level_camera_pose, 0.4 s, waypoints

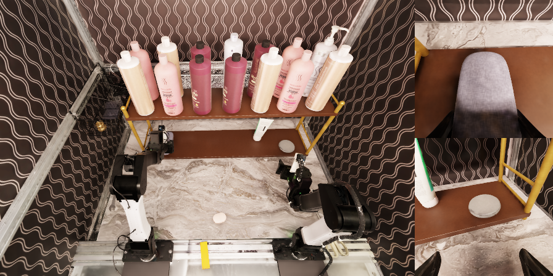R 397 817 486, 18 30 94, 98 7 -21, 92. L -244 846 639, 3 64 77, 100 -2 -1, 61. Camera 907, -1 78 63, 100 2 0
R599704372518530594598507479092 L439712410503564577600498499061

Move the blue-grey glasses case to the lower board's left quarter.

L433713412492560580599500510056
